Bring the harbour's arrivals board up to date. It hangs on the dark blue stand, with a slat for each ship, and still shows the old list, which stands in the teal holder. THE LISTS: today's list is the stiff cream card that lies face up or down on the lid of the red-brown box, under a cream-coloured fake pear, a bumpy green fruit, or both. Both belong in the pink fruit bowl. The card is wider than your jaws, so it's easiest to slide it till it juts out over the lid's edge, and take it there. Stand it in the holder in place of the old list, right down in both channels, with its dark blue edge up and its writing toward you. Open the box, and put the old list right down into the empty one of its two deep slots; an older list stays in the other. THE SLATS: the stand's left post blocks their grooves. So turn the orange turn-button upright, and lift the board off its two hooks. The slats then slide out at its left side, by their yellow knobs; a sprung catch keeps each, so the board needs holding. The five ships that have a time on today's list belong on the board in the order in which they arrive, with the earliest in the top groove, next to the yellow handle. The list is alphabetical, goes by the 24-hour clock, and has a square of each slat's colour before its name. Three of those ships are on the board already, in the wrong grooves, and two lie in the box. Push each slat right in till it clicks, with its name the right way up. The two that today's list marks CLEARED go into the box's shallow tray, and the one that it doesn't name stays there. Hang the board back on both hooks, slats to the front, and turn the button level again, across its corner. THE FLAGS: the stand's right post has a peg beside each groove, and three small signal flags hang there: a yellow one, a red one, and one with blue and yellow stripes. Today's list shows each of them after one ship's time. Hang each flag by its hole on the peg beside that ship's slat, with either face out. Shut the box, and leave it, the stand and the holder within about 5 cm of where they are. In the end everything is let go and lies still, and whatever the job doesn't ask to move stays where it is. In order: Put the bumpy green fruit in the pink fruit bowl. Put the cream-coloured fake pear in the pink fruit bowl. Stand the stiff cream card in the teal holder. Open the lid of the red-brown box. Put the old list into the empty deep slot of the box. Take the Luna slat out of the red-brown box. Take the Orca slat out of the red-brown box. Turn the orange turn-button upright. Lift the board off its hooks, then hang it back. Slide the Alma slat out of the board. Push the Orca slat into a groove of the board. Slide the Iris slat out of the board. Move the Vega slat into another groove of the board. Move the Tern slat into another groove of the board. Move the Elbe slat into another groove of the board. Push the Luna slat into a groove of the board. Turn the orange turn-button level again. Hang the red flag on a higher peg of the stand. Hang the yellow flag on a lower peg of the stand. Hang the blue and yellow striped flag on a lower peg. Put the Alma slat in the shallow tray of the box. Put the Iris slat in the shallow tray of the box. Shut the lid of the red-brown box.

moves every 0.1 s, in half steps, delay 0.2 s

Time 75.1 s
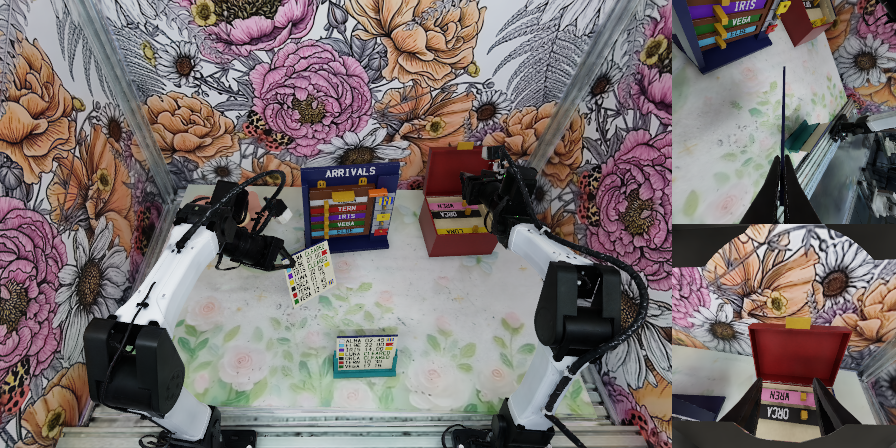C550 R592662428484525595599499516053 L479670363570570515566445448003

R464530313459456485495
R449546310457448487495
R438554309457442487495
R419562312458434488495
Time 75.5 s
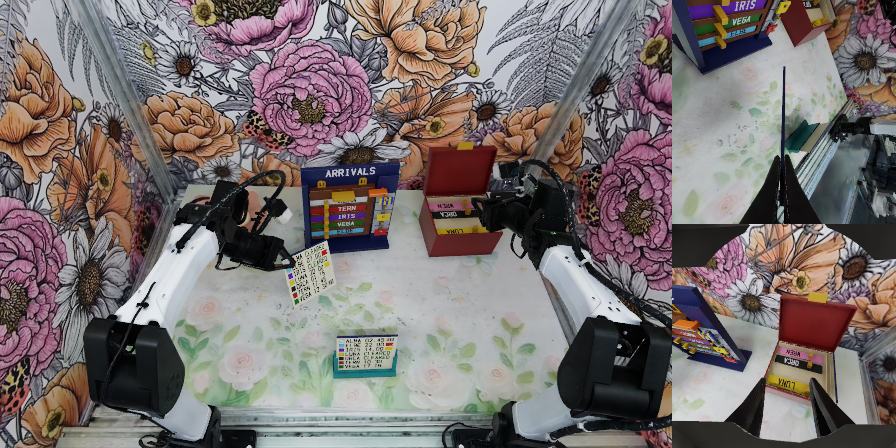C550 R591659405472539588595497531047 L479670363570570515566445448003

R406566312460428490500
R392570317461422491500
R384570320464416494500
R372570325466412497500
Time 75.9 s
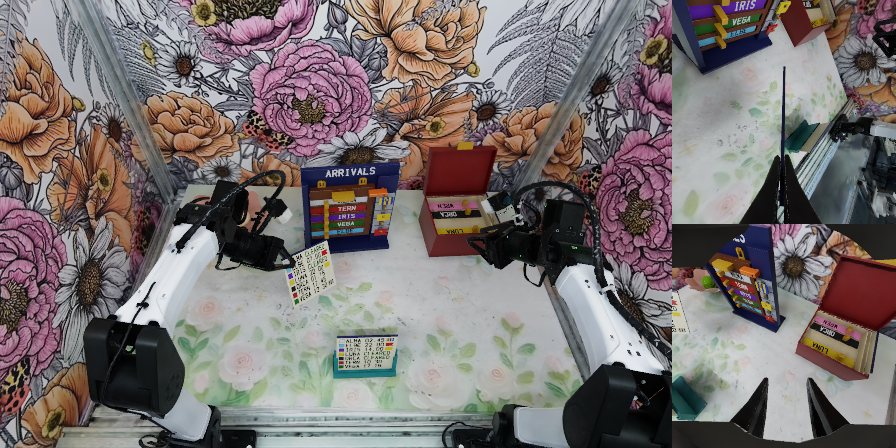C550 R581665377451558565580501560041 L479670363570570515566445448003

R373568329470410499500
R376562332472412501500
R380558337474414501500
R397552354474422501500
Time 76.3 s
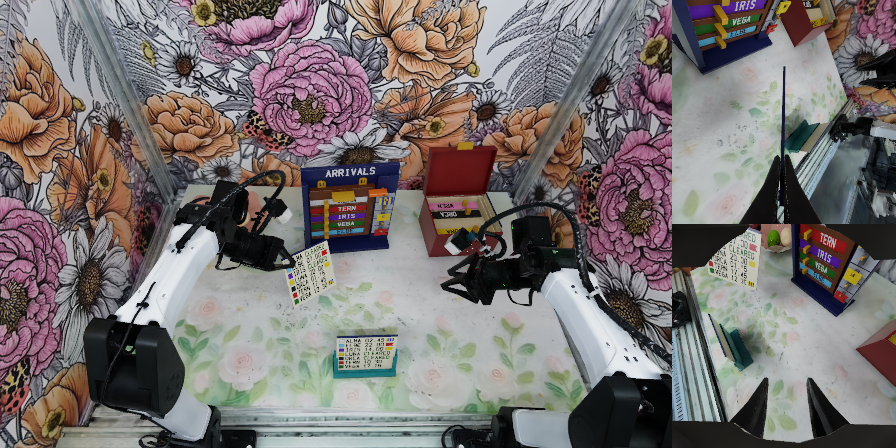C550 R563675355433568528548511587041 L479670363570570515566445448003

R413550369474432501500
R441536403480452501500
R462526425484466503500
R484512450490482503500
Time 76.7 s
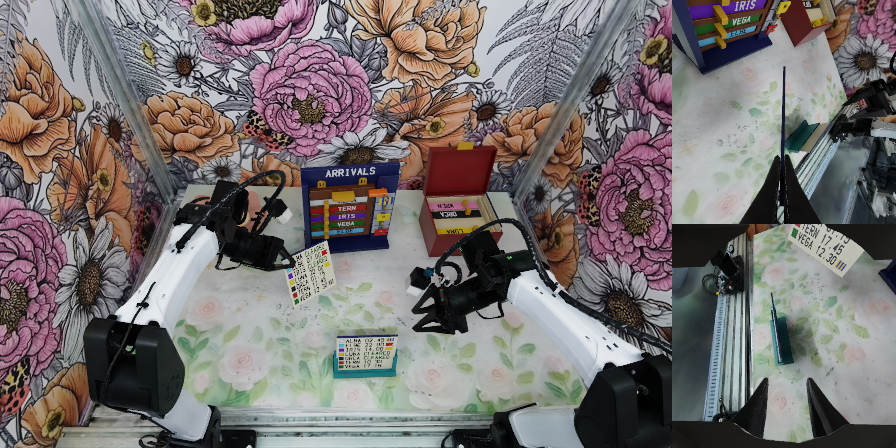C550 R546683337429570492509521597041 L479670363570570515566445448003

R496506464493490504500
R501504470493496504500
R502504472491496502500
R501504473491496502500
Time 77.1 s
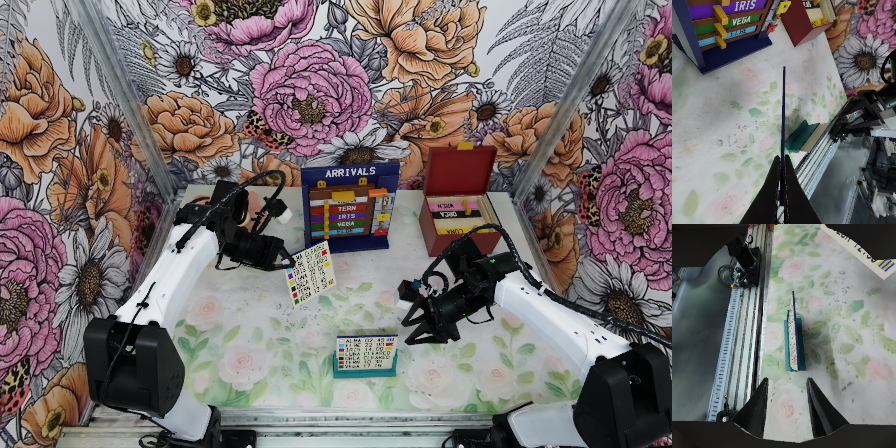C550 R542685333430570484500523597041 L479670363570570515566445448003

R501502473494496502500
R501502476494498502500
R501498483
R501492492
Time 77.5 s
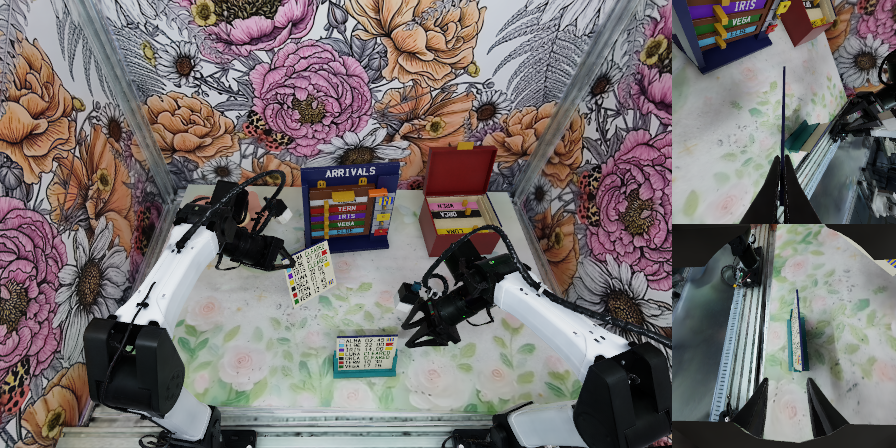C550 R542685332430569482499524597041 L479670363570570515566445448003

R500494497
hold
hold
hold
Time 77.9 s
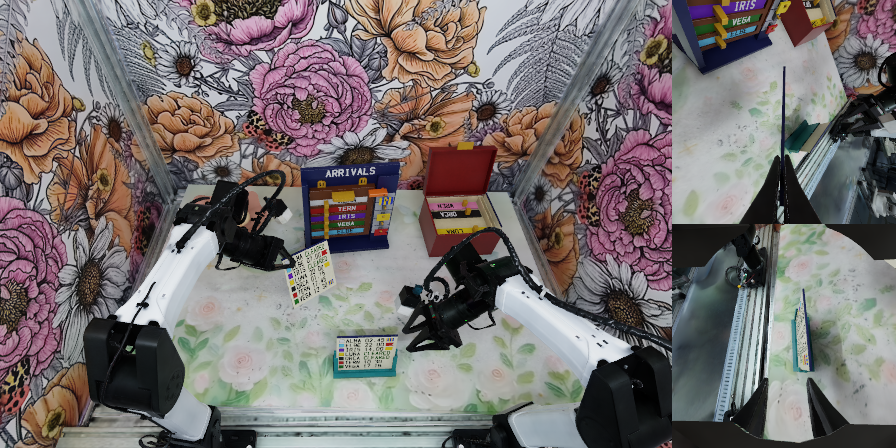C550 R542685329430568480498526597041 L479670363570570515566445448003

hold
R495506510
R491510518500498500500
R485520531
R478526545
R471528543502498499500
R467522538506498500500
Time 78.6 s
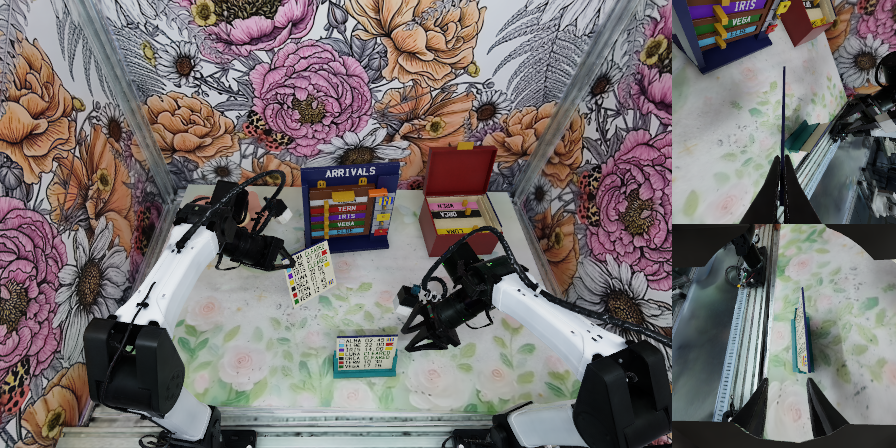C550 R542686330430568479498527596041 L479670363570570515566445448003

R465520527507500502500
R467520520506502500500
R470524515
R477528509
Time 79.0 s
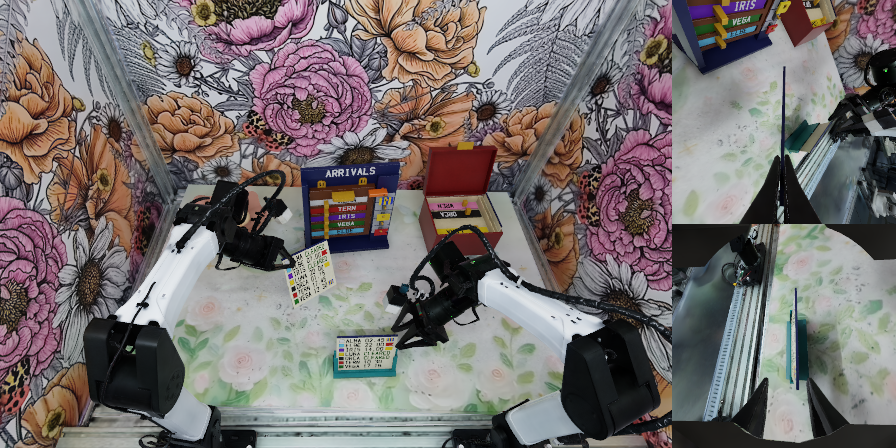C550 R537691333431568477495527596041 L479670363570570515566445448003

R482528510499506498500
R485526510499506498500
R489520512499506498500
R492516512
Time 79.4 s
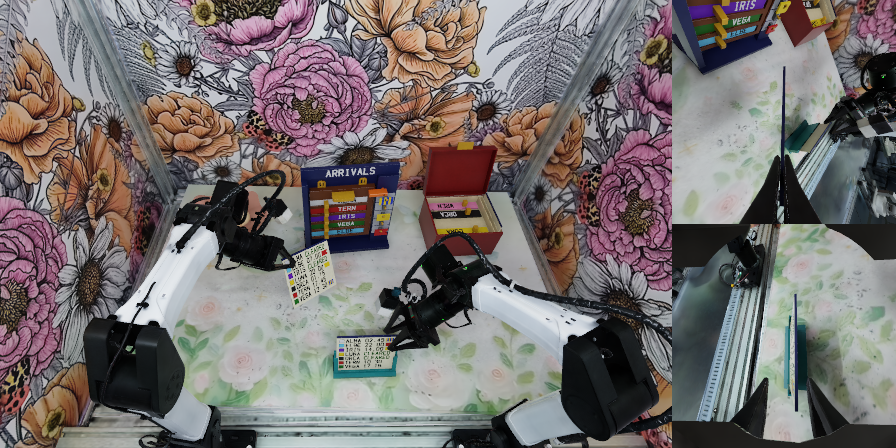C550 R534693333430568478494526596041 L479670363570570515566445448003

R495512512
R498512510
R498514507
R498514507
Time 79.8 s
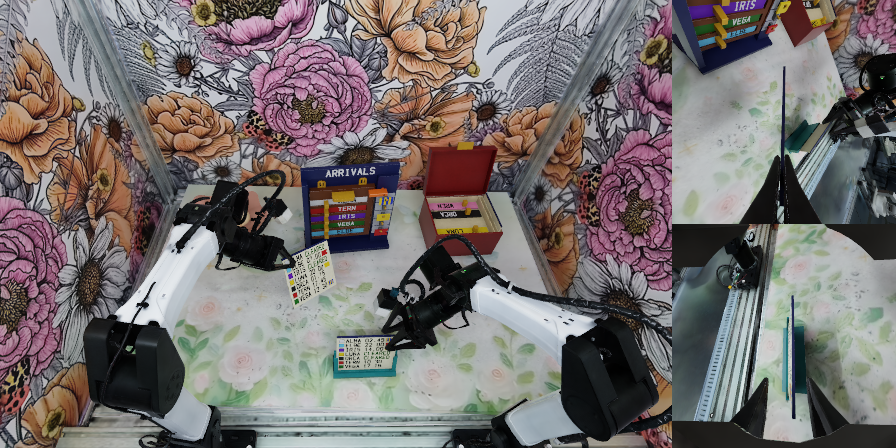C550 R533694333429568479495525597041 L479670363570570515566445448003

R500512506
R501508504
R501504504
hold
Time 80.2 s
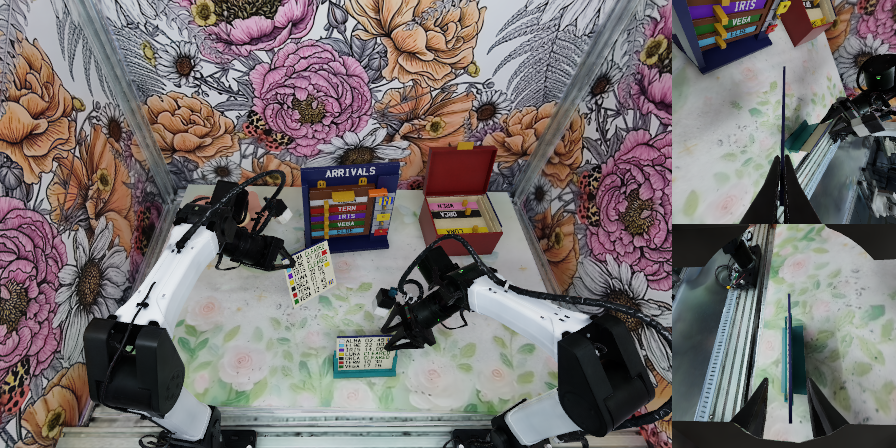C550 R532695334429568479496526596041 L479670363570570515566445448002

hold
hold
hold
hold
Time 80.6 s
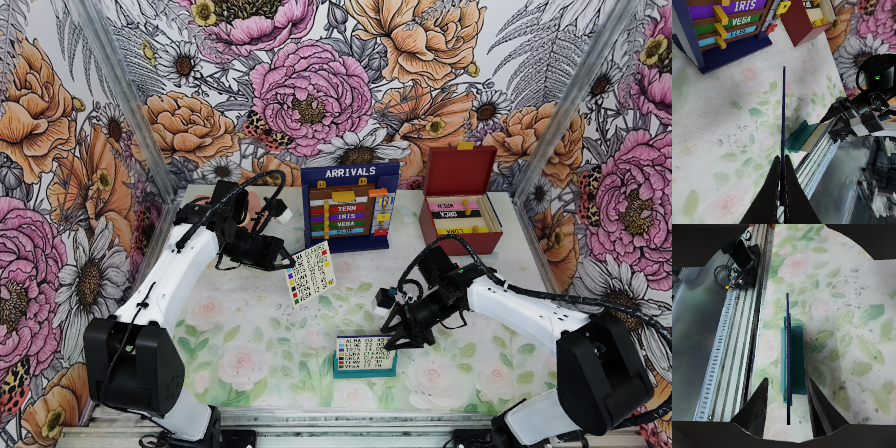C550 R532695334430568479497527596041 L479670363570570515566445448003

R500500500502500499460
R500498500502500499460
R500498500500500500481
hold
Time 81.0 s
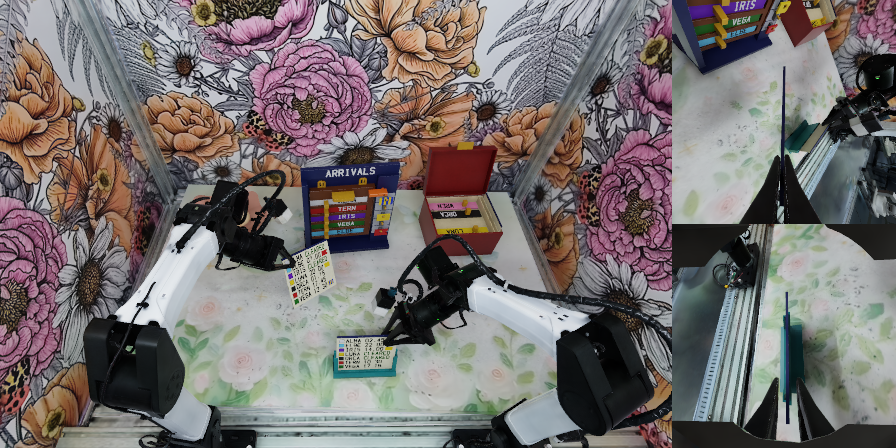C550 R533696334430568479497526596019 L479670363570570515566445448003

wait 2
R501488504
R501476507
R500462513
R499448517
R499442517
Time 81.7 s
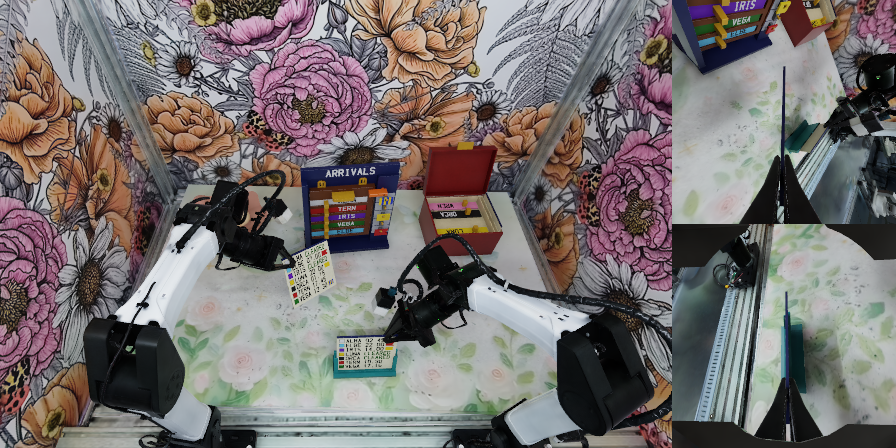C550 R533695334430569479497527596003 L479670363570570515566445448003

R499444514
R499442514
R500440516
R501426520
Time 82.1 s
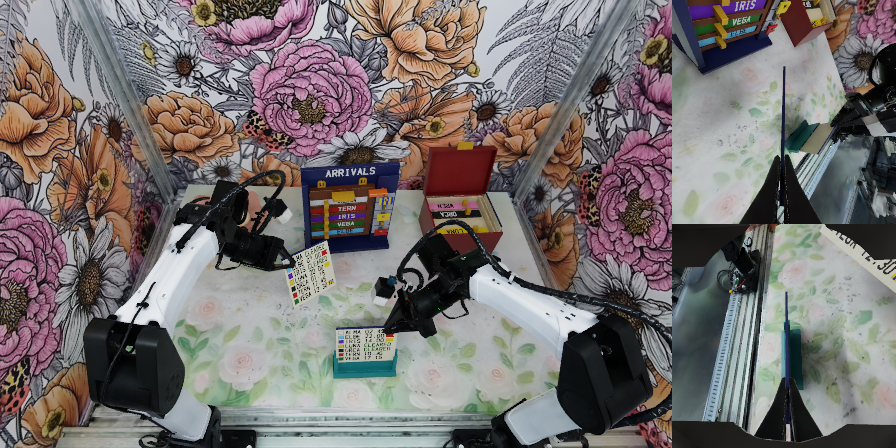C550 R532687336431569479497526596003 L479670363570570515566445448003

R502412524
R517408538501508502498
R533412545500516500498
R573432564496534493498
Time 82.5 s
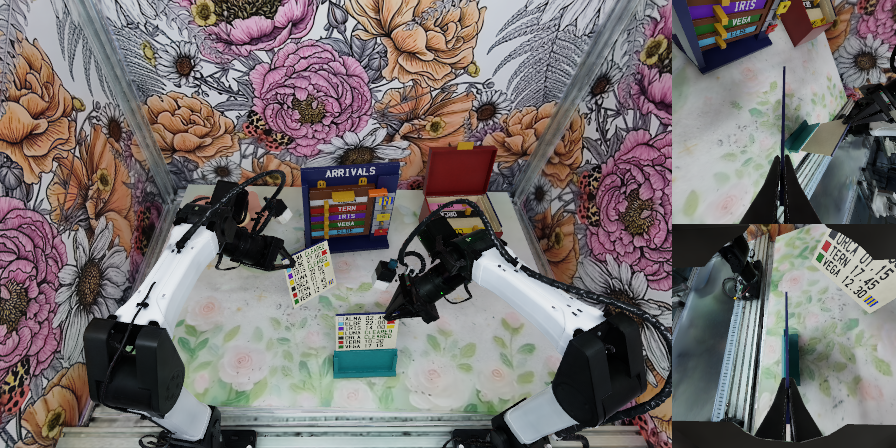C550 R532677341431569480498525597003 L479670363570570515566445448003

R600448583495548488498
R620458598497558487498
R623462605498562486498
R622464606498564486498
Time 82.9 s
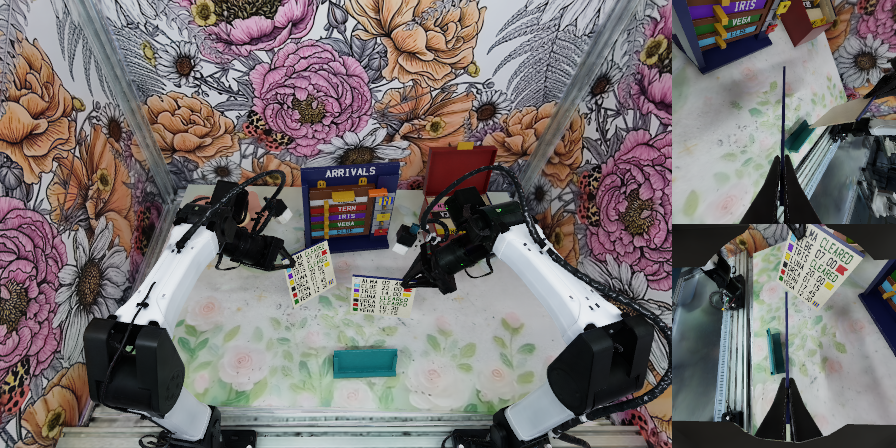C550 R540666351430571492512522597003 L479670363570570515566445448003

R622464609498564486498
R624470612500566487498 L514500488504510499498
R627474615500568487498 L527500477510520499498
R630482616501570486498 L557500449520544499498
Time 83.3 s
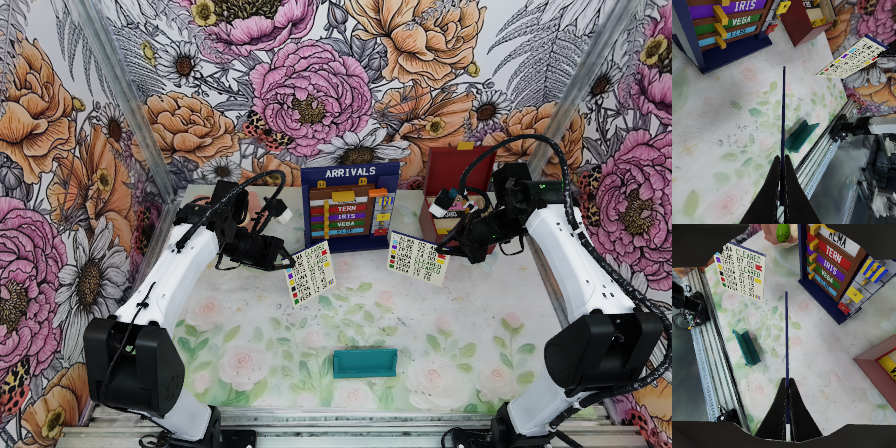C550 R562660371438577519549519585003 L479670363570570515566445448003

R632484621504572486498 L580502427530564498498
R633490626505572485498 L595506411537580497498
R636494629508574485498 L600508407540586498498
R637500630508574485498 L597508410541586496498
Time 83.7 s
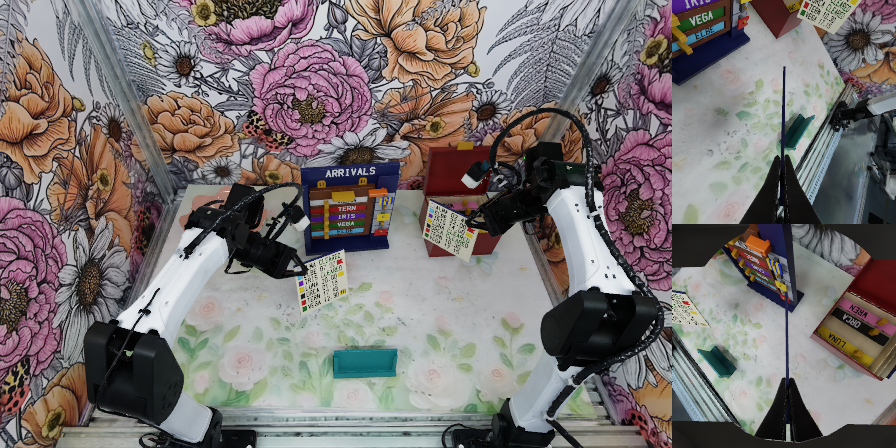C550 R581658387454581537576515563003 L488669356572570507554451431003

R641502629511576485498 L592510414540582495498
R632500619511570485498 L569522433532564494498
R622498606512564487498 L552534453523546496498
R593492579512550490498 L530544474514526498498
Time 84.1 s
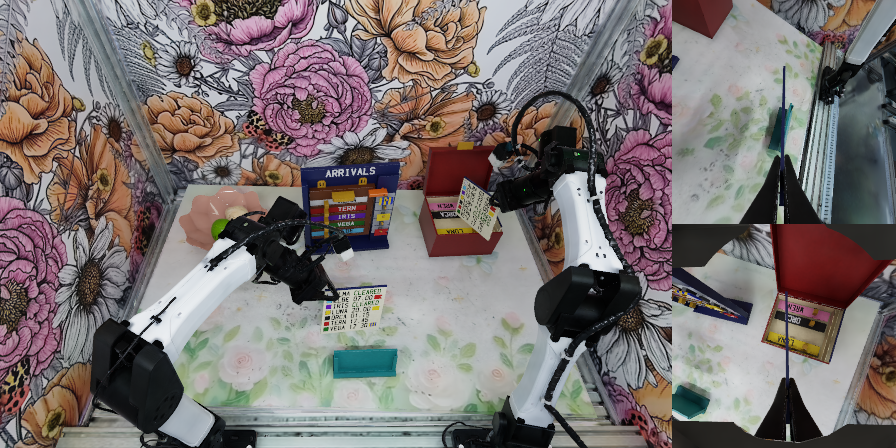C550 R600661406476584549594507533003 L503670342571569489518467407003

R569490554509538492498 L520546486507514499498
R542488525506524495498 L510536497506508500498
R527486514506514498498 L506522500506506500498
R520490504504510499498 L504514502504504499498
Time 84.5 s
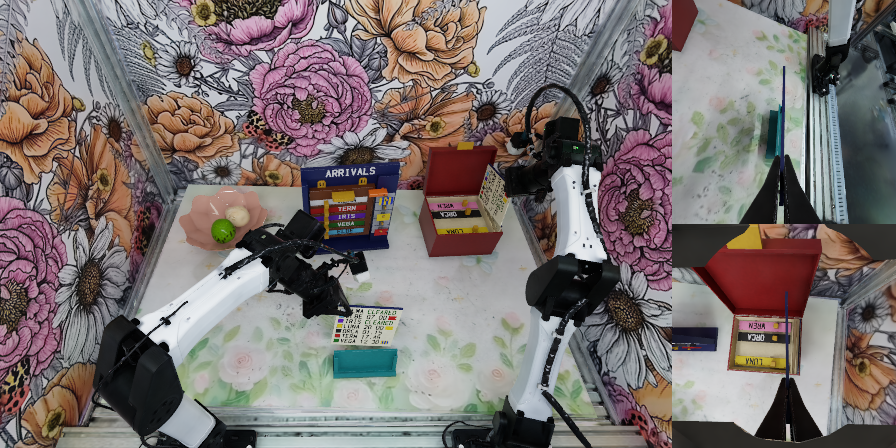C550 R612663418493583555599501511003 L508674337570569483504473404003

R517488504504506499498 L503516500
R516486507506506498498 L502516499
R515486508506504498498 L500516497
R515490508506504498498 L500514497
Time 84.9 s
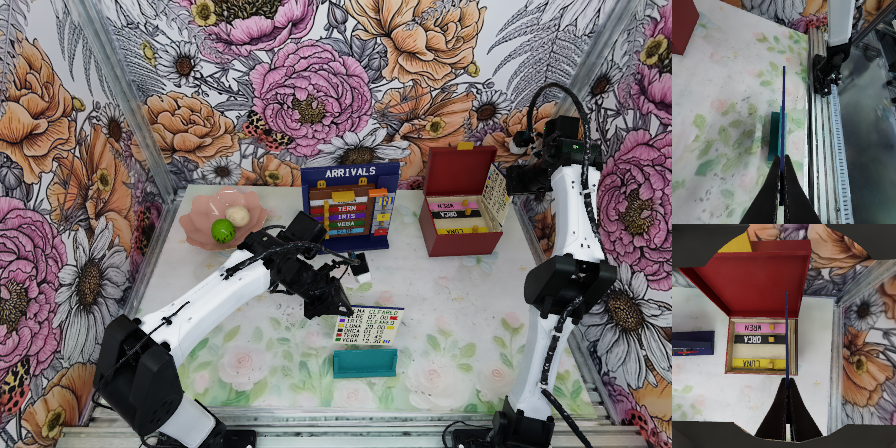C550 R613662418495583555600501508003 L509675338571569484503475403003

R509496508 L500510497
R504500505 L502506499
R501500504
R500502506
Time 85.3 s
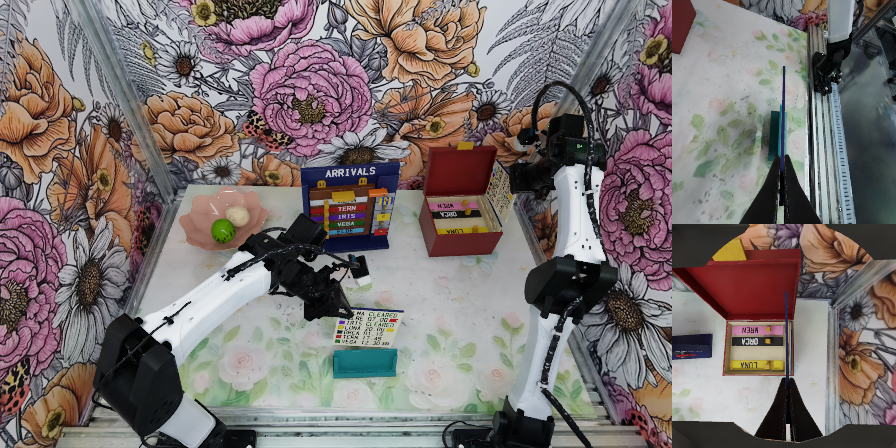C550 R615661419497582557600500506003 L509676338570569484502475403003

hold
hold
hold
hold
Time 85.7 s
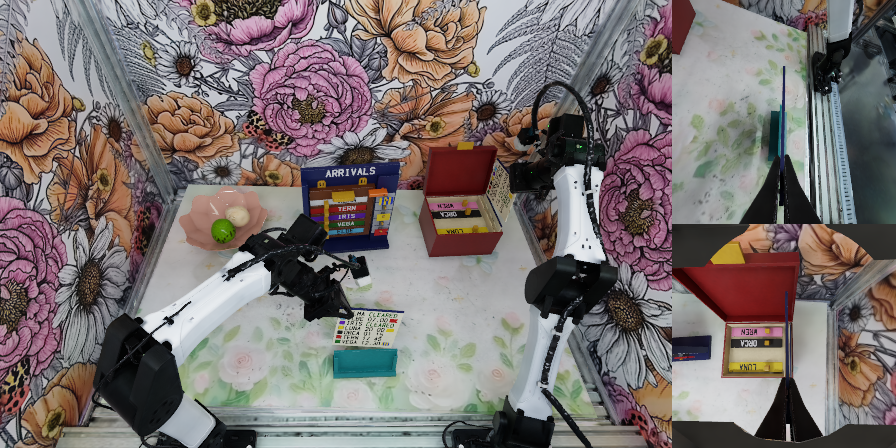C550 R615661420497582558600499506003 L509676338570569484502475403003

hold
R499496498
R499496498
R499496498
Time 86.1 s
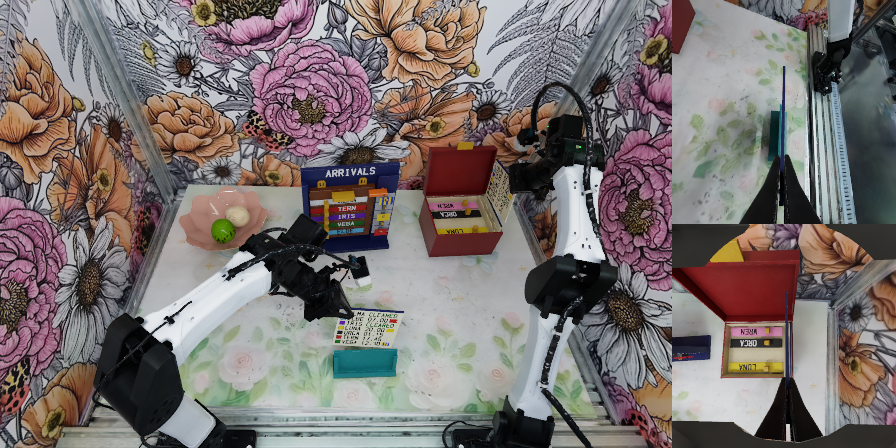C550 R615662420497582557600499506003 L509676338570569483502475403003

R500496497
R497506500 L499510496
R493516504 L499520493
R494514505 L497530490
R495494507509500498498 L498528491503502500498
R496470508513498497498 L499512496
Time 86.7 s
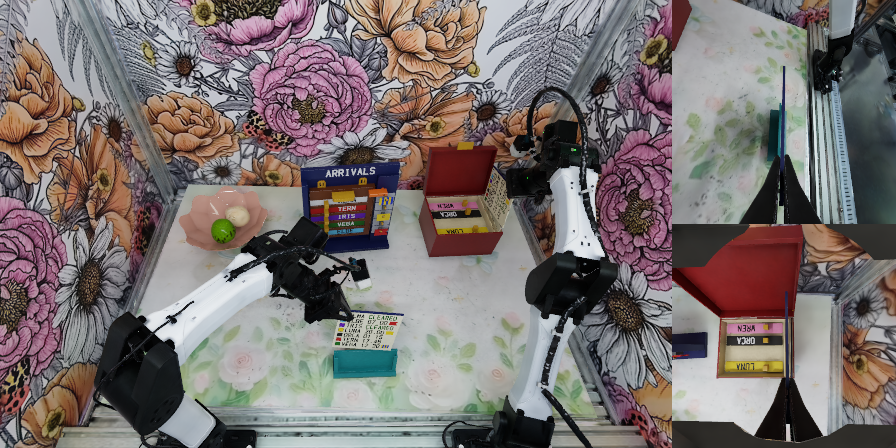C550 R615668420496585553600501506003 L509679337570570482502474403003

R494462505515498496498 L502506499506500498498
R494462505513498497498 L502506499505500496498
R494468502512498498498 L499508496
R494468502510498497498 L497502503
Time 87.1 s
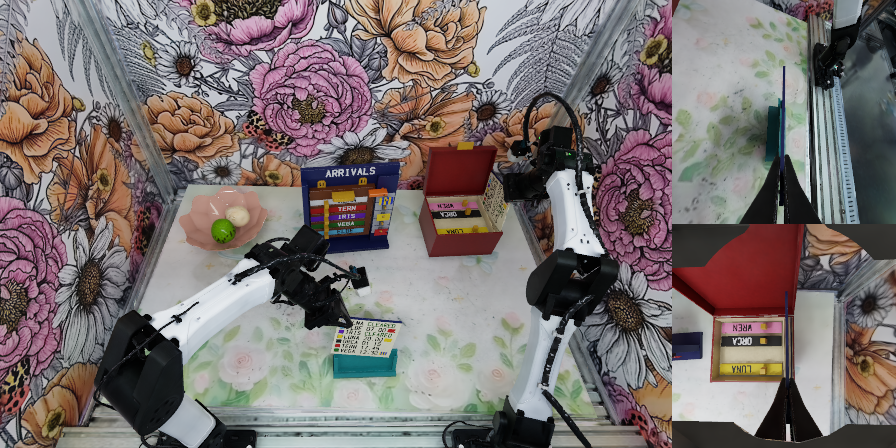C550 R615671420496585553600501506003 L509683336569570481501473404003

R494468500510498497498 L498498510505498496498
R494466500509500498498 L499494514506498495498
R494464500509500498498 L499496517505500496498
R494464500509500498498 L498498513
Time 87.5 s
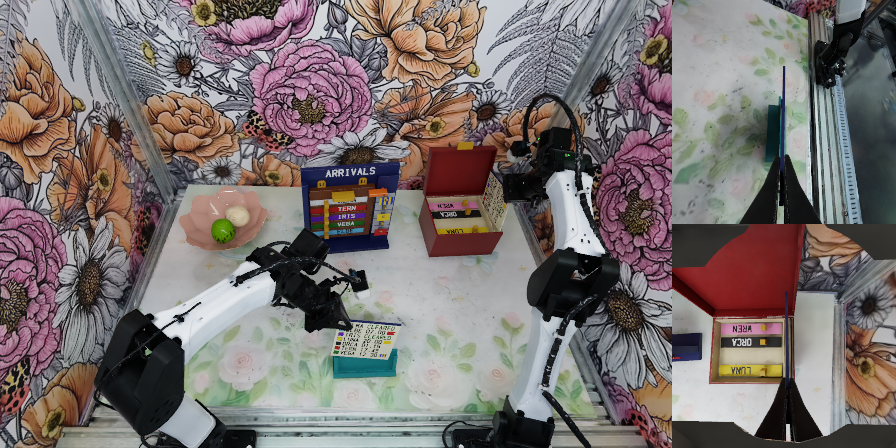C550 R615672421496584554600501506003 L509685336569570481501473404003

R496464498509500498498 L496498511
R496468498509500498498 L496496508
R497480500 L496494508
L496494508
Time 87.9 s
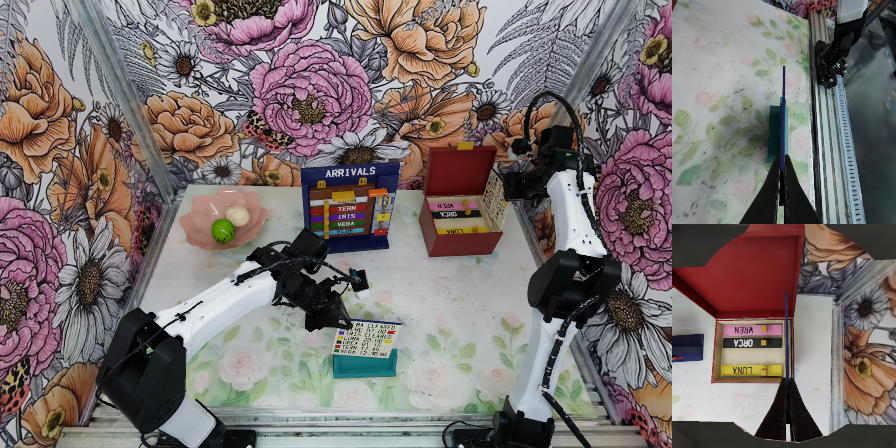C550 R615670421497583556600500506003 L509686336569570482500474403003

R498516501 L496494508
R498520501494500502498 L498494507
R500520500494500502498 L498494507
R500520500 L500496506
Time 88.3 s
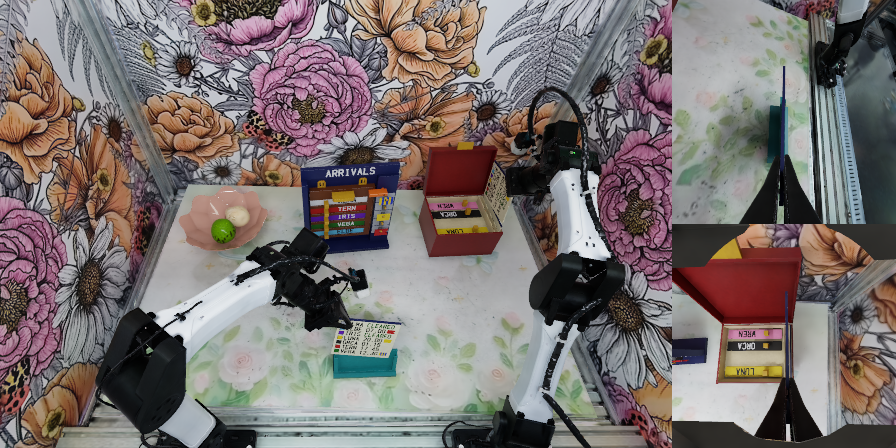C550 R615665421498580560600498506003 L509686336569570481500474403003

R500520500 L500496506
R500518500 L502496506
R500518500 L502496506
R500518500 L501496504
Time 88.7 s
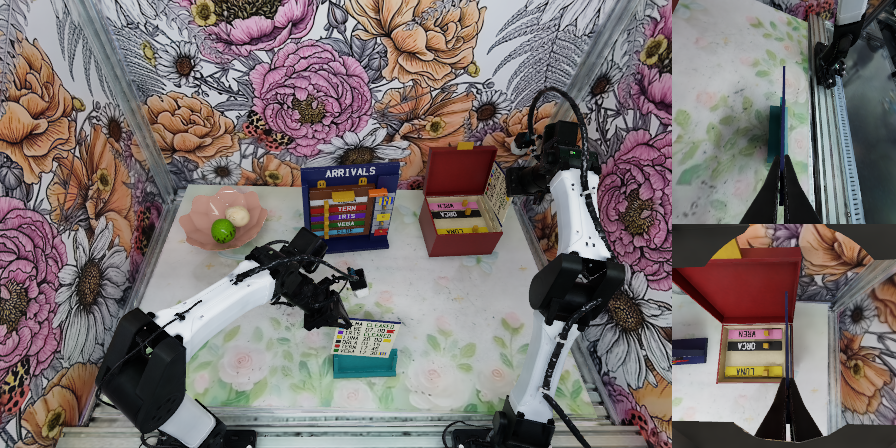C550 R615665421498580559600499506003 L509685336570569481500474404002

R500512500 L501496504
R500504500 L501496504
L501496504
L501496504
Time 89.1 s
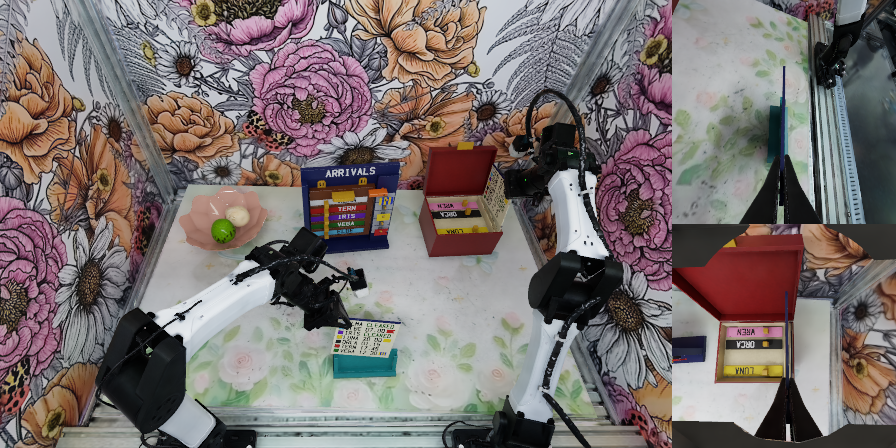C550 R615667421497582557600499506003 L509685336570569481500474404002

L501496504
L501498504
L501498504
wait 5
R501502502 L506504498501500502498
R501508502 L510506497501502504498
R501512502 L516508497
R503516500 L521510497
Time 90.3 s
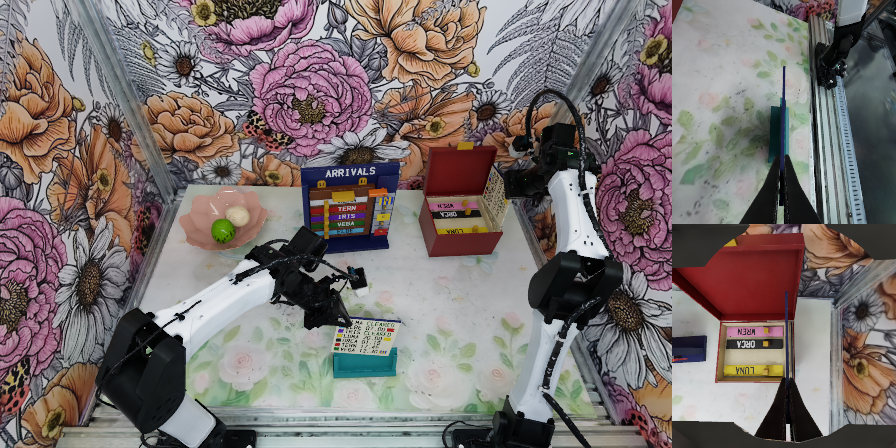C550 R614667421497582557600500506003 L509685337570569482500475403002

R501512502 L520514496498500501498
R500502506 L519518497499498498498
R499494508506498498498 L507520496498496494498
R499492511506500498498 L500526494498494491498
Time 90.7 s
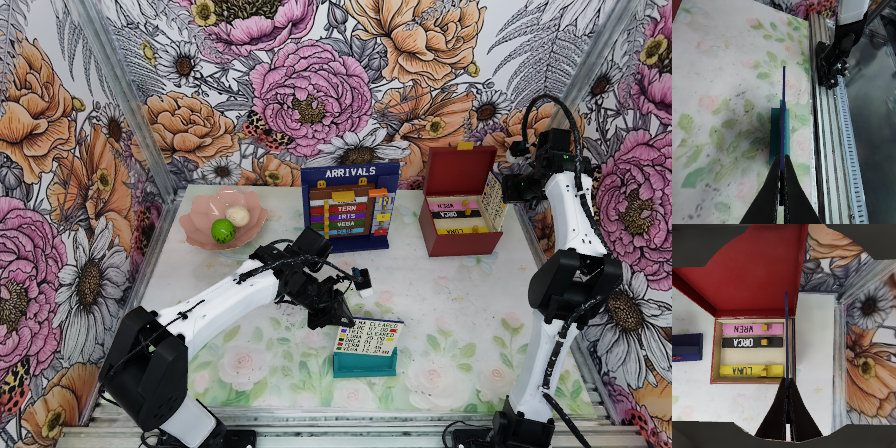C550 R614671421497583555600500506003 L510685337569570482500476403002

R499496511 L491528492497494490498
R499498514 L488520492497494487498
R499500514 L492510496499496490498
R499500511 L492510496501496489498
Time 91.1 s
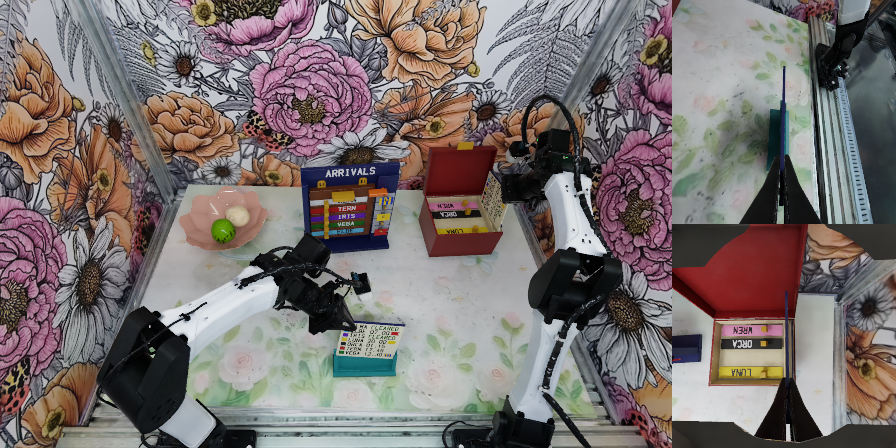C550 R615672421497583556600500506003 L511688336572567482500475403002

R498496510 L492516494501496492498
R498492510 L492514494501496492498
R498492510 L493514495
R498492510 L495518494
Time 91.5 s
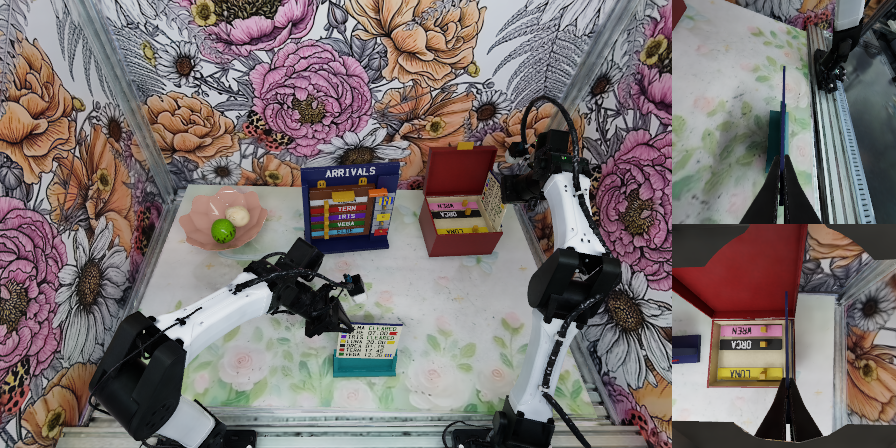C550 R615673422497583556600500506003 L510689336575564483500475403002

R498492507 L495516494
R500494506 L495512494
L495508497
L495508497
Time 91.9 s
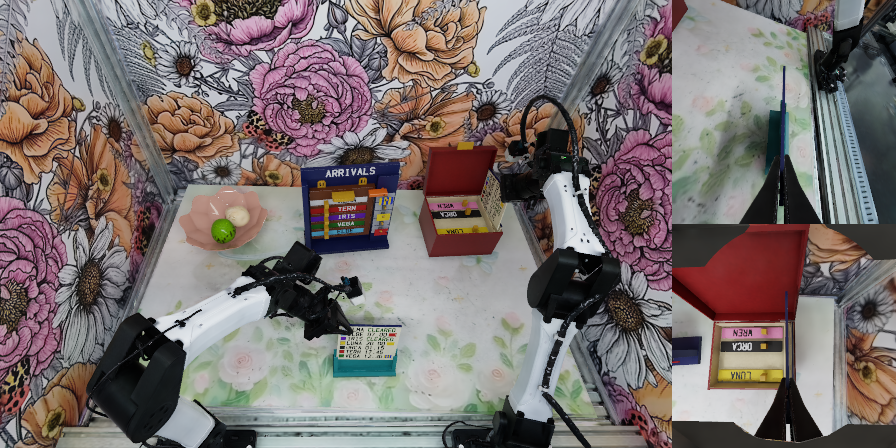C550 R614672423497582557600500506003 L510691335576562484500475403002

L495508497
L496508495
L495506497
L496506498
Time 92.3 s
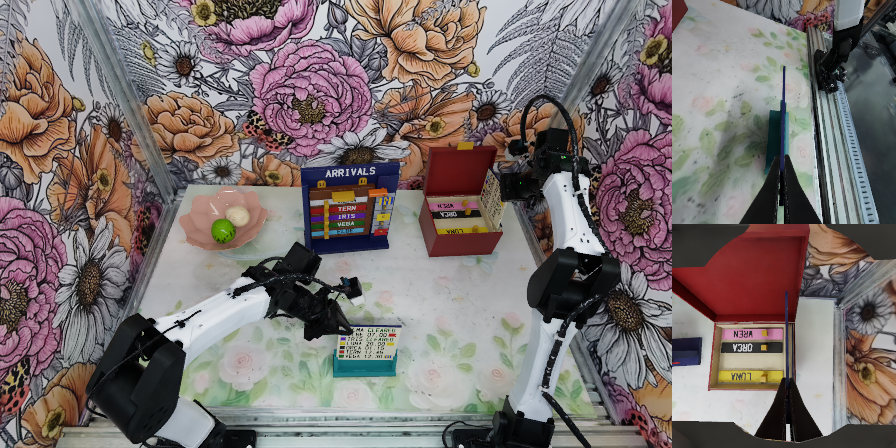C550 R614672423497582557600500506003 L510691335577562484500475403002

L499504498
L499504498
L499504498
hold
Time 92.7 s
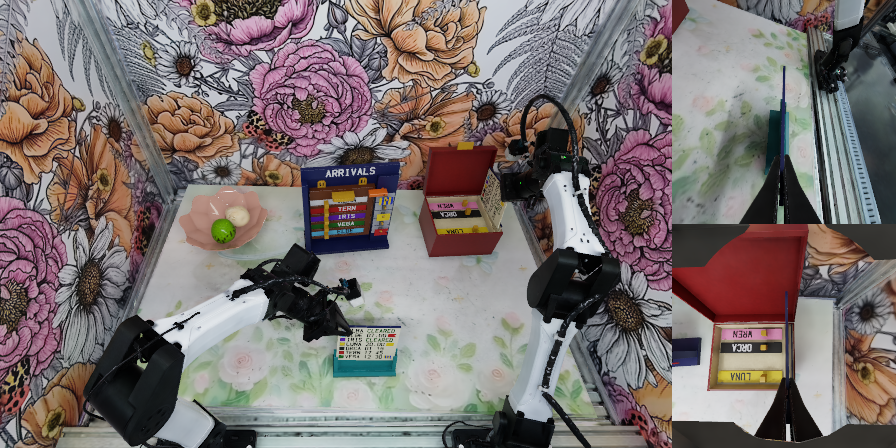C550 R615672423497582557600499506003 L510691335577562485500476403002

hold
R500508500501500502498 L499508496
R502516499503500500498 L499512493
R503526495507500502498 L499518493
R504526492511500501498 L501520492
R502506487521500500498 L499520490
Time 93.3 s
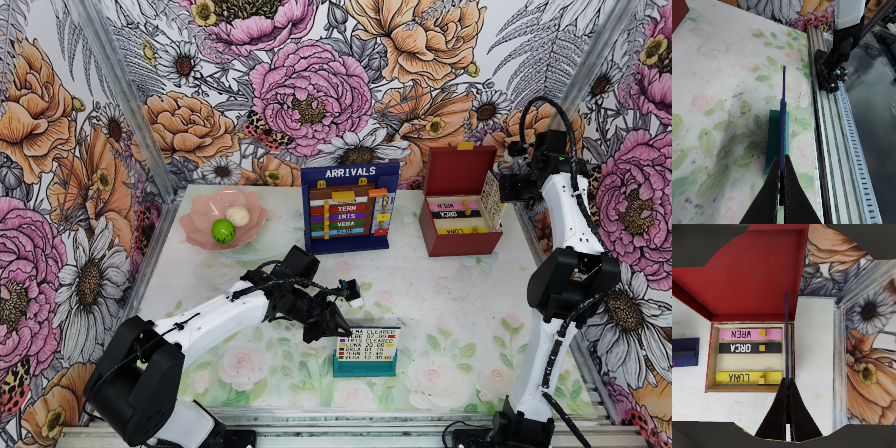C550 R615675423497583556600500506003 L510692335577562485500476403002

R504510486524500501498 L501520489498500501498
R503516485525500502498 L501520489
R503518485527498504498 L501518489
R501518486524498503498 L502516490
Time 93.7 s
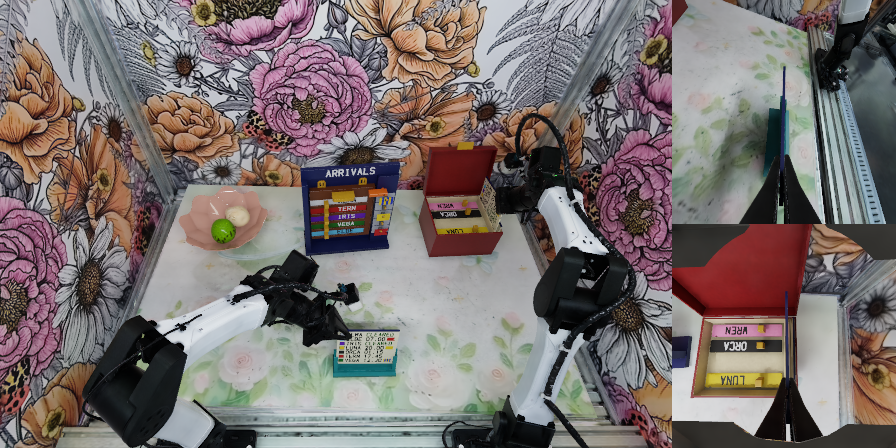C550 R614681421498579561600498506003 L509695334578561485500476403002

R501514489521498503498 L502516490
R496510493515498503498 L501514492
R493510495513498502498 L501510492
R493508495511498501498 L502506493
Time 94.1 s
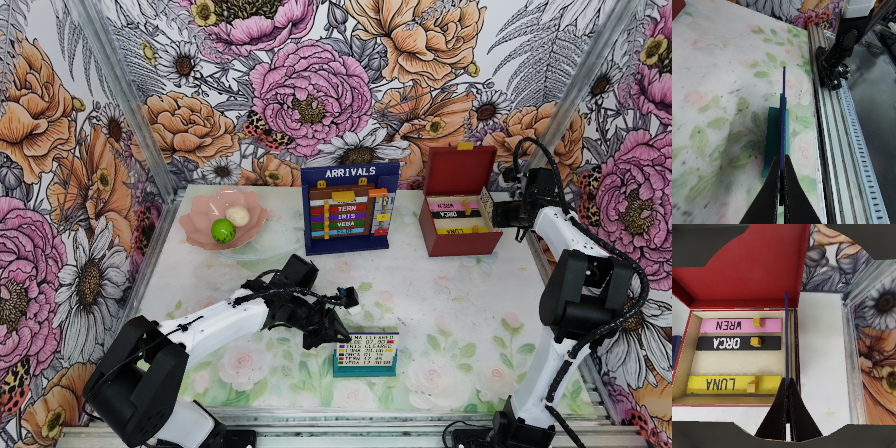C550 R614690419497574567600499506003 L509697333578561485500476403002

R493508495510498502498 L502506493
R498506494510498502498 L502506493
R496502495508498504498 L502506493
R498504494507498502498 L500506494
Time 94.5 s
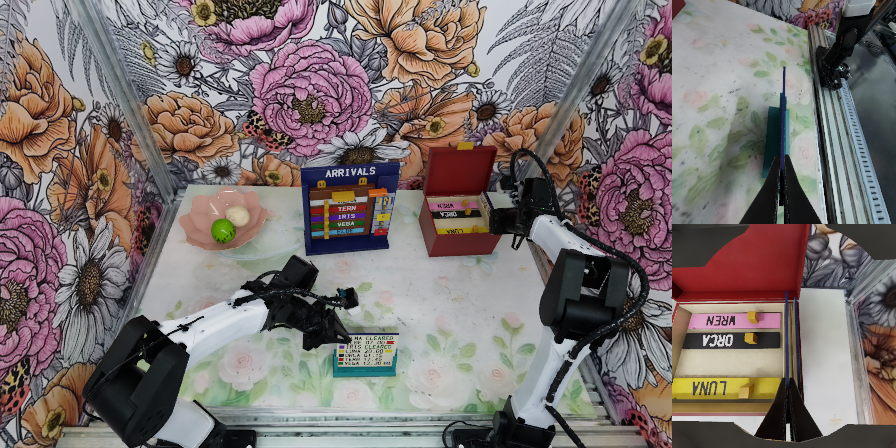C550 R614695419497573568600499505003 L509697333578561485500476403002

R498504494505498503498 L499504496
R498502494505498503498 L499504496
R498498494 L499504496
R496498495 L499504496
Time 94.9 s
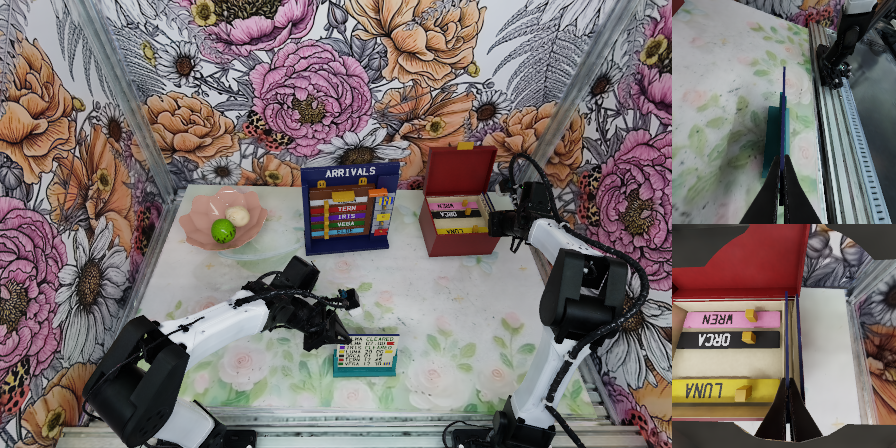C550 R614697419498572569600498505003 L510697333578561486500477403002

R496498495 L497502497
R498498494 L497502497
R498498494 L497502497
R496496495 L497502497
R496496495 L497502497
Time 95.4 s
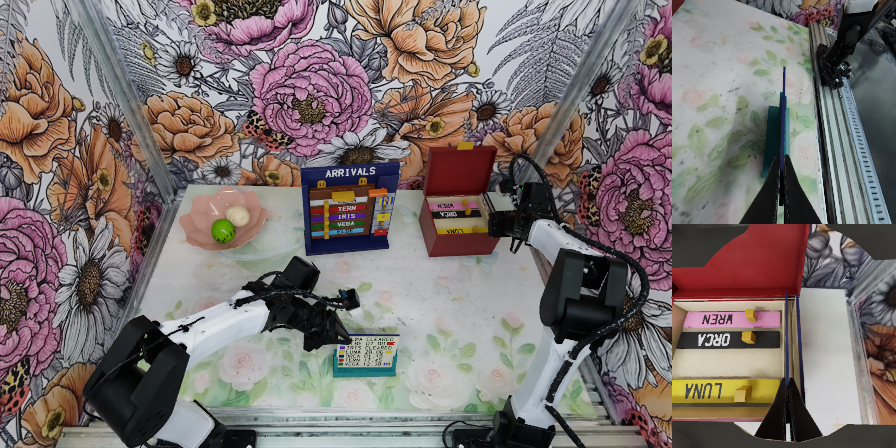C550 R614697419497572570600499505003 L510697333577562486501477403002

R496496495 L497502497
R497496497
R495496497
R497496497
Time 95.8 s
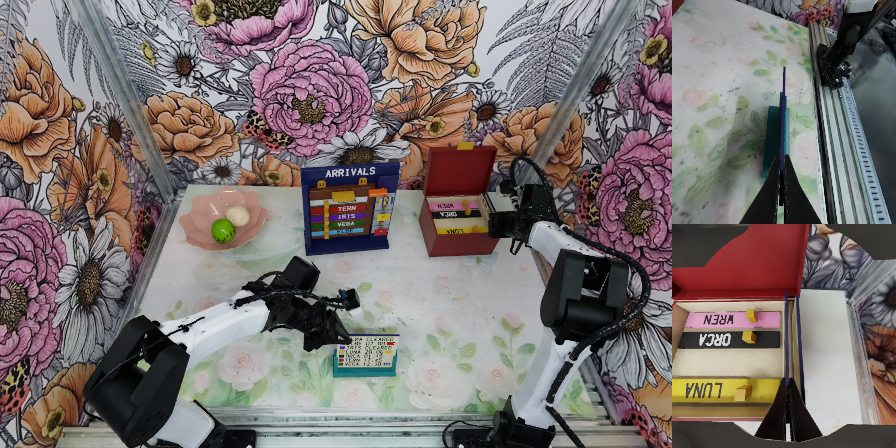C550 R614697419497571571600499505003 L510697333577562486501477403002

R497496497
R497498497500498500514 L499502498497500500516
R497498497500498500507 L499502498497500500516
R497498497499500498505 L500502497497502500512
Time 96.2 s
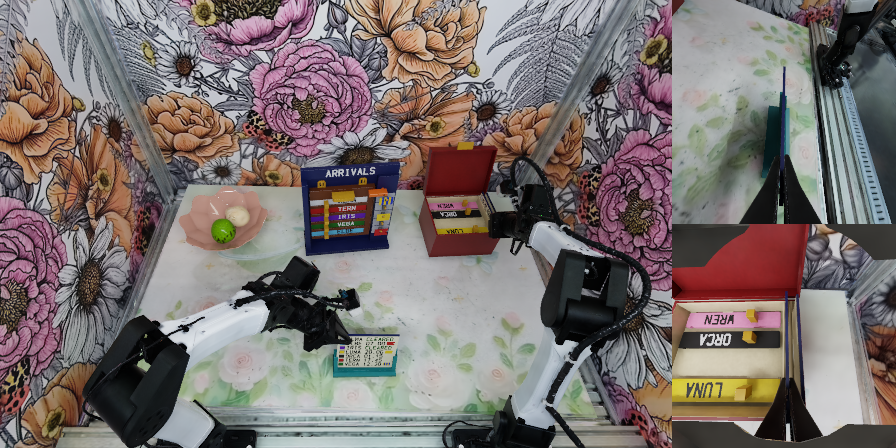C550 R614697419496570571600500506004 L510697333577562486501477403004

L502498496
R504498499 L503498497
R504498499 L504496499
R504498499 L504496499
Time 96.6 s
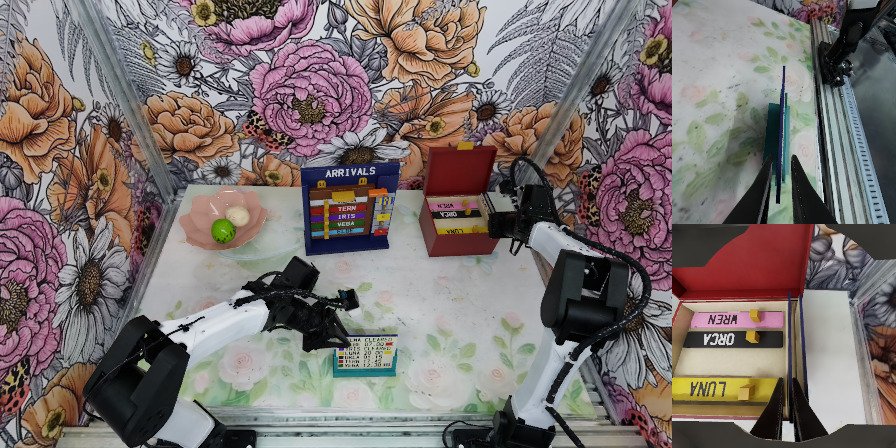C550 R614697419495570571600501506010 L509698333576563485502475403017

R506486495 L494486502
R508474491 L485478504
R508458485 L472468508
R507442484 L468456506503502495500
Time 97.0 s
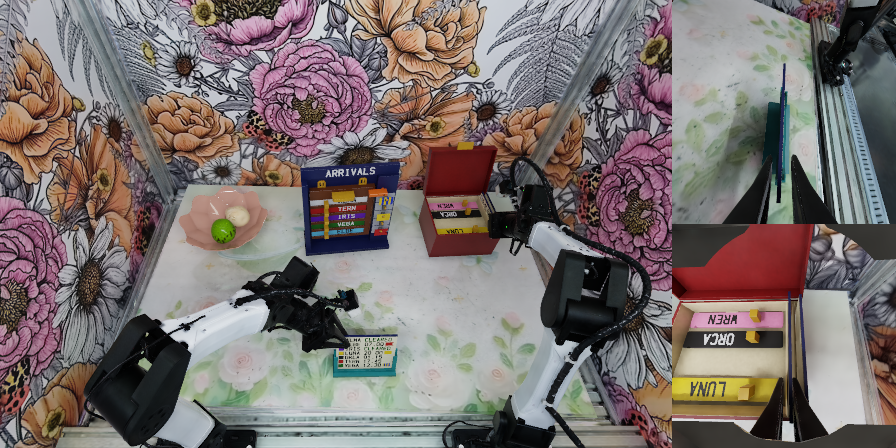C550 R614697419495570571600501506010 L508699333576563485502475403017

R489442491493500498500 L463442513505504493500
R472454495486500499500 L460434515505504493500
R448488494471500496518 L437426537505498496513
R427522488455500496518 L413426553503490500513
